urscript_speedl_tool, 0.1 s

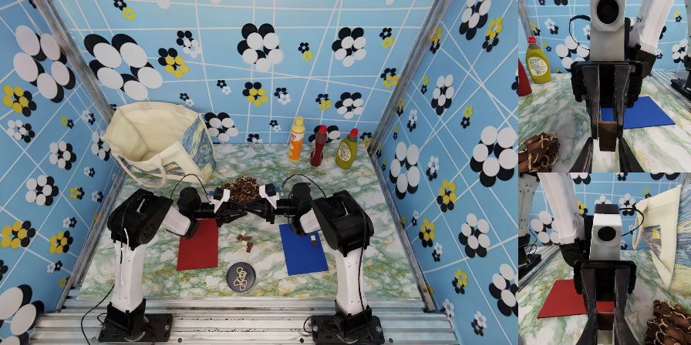R -44 744 459, -100 0 1, 1 1 100, 13. L -61 767 460, 100 0 0, 0 -2 -100, 24. Camera 886, -1 77 63, 100 1 0

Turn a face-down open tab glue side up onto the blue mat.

speedl(in_tool([-0.002, -0.008, -0.011, 0.00, 0.00, 0.00]), a=5) # right
rq_move(232) # right
speedl(in_tool([-0.023, 0.012, -0.077, 0.02, -0.31, -0.27]), a=5) # left
rq_move(177) # left
